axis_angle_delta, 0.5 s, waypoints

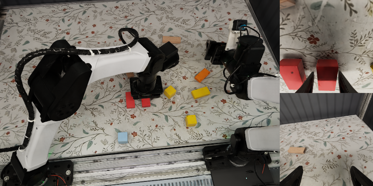R 362 -319 116, 93 -2 -37, -7 -99 -10, 81. L 227 -42 18, -1 1 -100, 0 -100 -1, 43. Camera -114 11 708, 46 -5 -88, -10 -100 0

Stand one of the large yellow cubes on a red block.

right position: -5.3 5.5 -1.2; rotation: -0.07 1.00 0.02 15.3; gripper: 5.6
left position: 0.1 -0.2 4.6; rotation: -0.79 -0.61 0.00 0.2; gripper: 4.3
